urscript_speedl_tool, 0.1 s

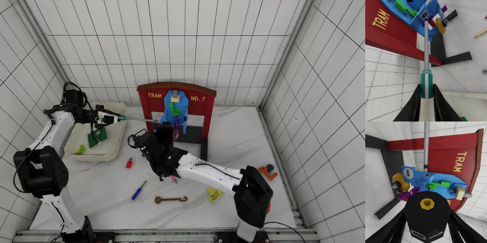R -61 628 474, 9 32 94, 1 -95 32, 70. L -297 656 577, 76 51 41, -9 70 -71, 22. Camera 880, 0 76 64, 100 0 0

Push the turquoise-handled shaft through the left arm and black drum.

speedl(in_tool([0.003, -0.005, -0.002, 0.00, 0.00, 0.00]), a=5) # right
rq_move(176) # right
speedl(in_tool([0.000, 0.000, 0.000, 0.00, 0.00, 0.00]), a=5) # left
rq_move(255) # left
